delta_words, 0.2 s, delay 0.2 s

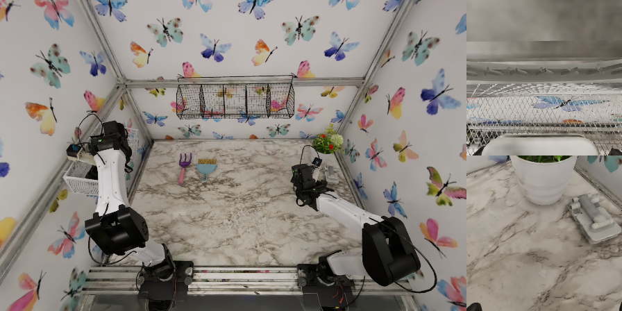R 331 734 490, 45 53 71, 85 -1 -53, 90. L -498 568 409, -78 62 0, 0 0 100, 77. Camera 881, -1 76 65, 100 2 0

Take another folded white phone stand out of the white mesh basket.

R right 0 tipaway 0 open 1 L near 1 tipaway 0 close 55
